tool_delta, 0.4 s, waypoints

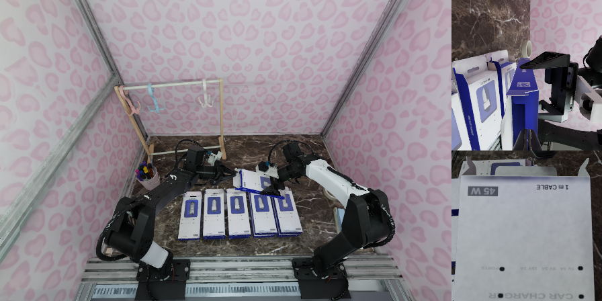R 157 715 414, -74 67 0, 2 1 100, 89. L 28 670 431, 93 34 14, 34 -94 0, 0. Camera 876, 0 77 64, 100 0 0

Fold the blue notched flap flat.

R500500499500500501498 L500498501500500500500
